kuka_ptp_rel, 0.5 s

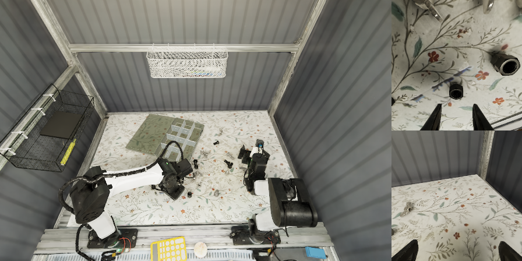R joints -3 84 16 53 11 5, 370 -353 110, 94 -24 -26, -25 -97 -4, 94. L joints -56 99 66 -55 0 -18, 170 52 48, 1 -1 -100, -61 -79 1, 37. Camera -124 -50 874, 63 -1 -77, -2 -100 -1

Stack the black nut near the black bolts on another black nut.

L: PTP_REL {A1 0.11, A2 1.53, A3 -2.85, A4 3.09, A5 -0.11, A6 0.09}
L: GRIP(37.2)
